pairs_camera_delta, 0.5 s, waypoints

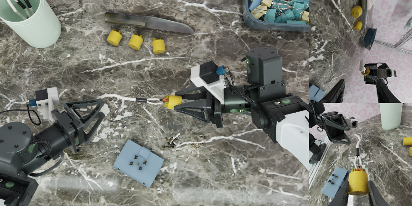R 56 -3 655, -96 5 28, 11 -84 53, 31. L -120 16 646, 73 -53 44, 12 -53 -84, 51. Camera 768, 2 -16 -99

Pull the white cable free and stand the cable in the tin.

R: rotation rx=+0.0 ry=-0.1 rz=-0.1 grip=-31 | L: position x=+21 y=-35 z=+20 rotation rx=+0.8 ry=-0.5 rz=-0.4 grip=+1
